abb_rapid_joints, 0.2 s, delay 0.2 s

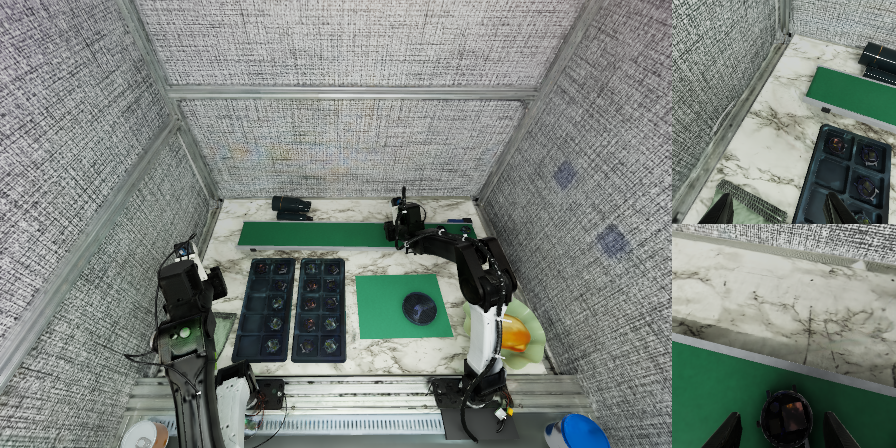R joints 16 121 78 3 3 3, 541 -152 69, 75 17 -64, 22 -97 0, 48. L joints 20 37 51 -47 -2 -1, 220 393 267, 78 32 -54, 38 -93 0, 52. Camera -131 69 885, 64 -1 -77, -1 -100 1
T_ROB_R: MoveAbsJ [16.2,120.9,77.7,3.4,2.8,2.8], vmax, fine, tool0;
T_ROB_R: g_MoveTo 47.9;
T_ROB_L: MoveAbsJ [20.3,37.1,51.1,-46.6,-1.9,-0.7], vmax, fine, tool0;
T_ROB_L: g_MoveTo 51.9;

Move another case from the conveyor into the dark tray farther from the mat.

T_ROB_R: MoveAbsJ [15.8,122.2,78.2,4.1,2.5,2.5], vmax, fine, tool0;
T_ROB_R: g_MoveTo 48.1;
T_ROB_L: g_MoveTo 52.3;
